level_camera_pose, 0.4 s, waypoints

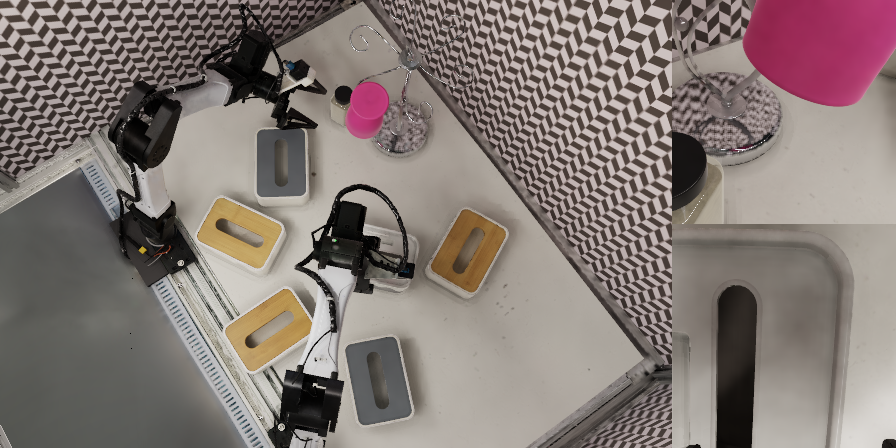R 65 1239 247, 34 94 8, -16 14 -98, 69. L -47 1241 608, 91 33 -26, -21 -19 -96, 93. Camera 1380, 0 96 26, 100 0 0
R516810312534594508484514402069 L488810402591533474479481404093

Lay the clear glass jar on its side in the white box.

R516809311535593506483512402069 L493810412594526477476498403094
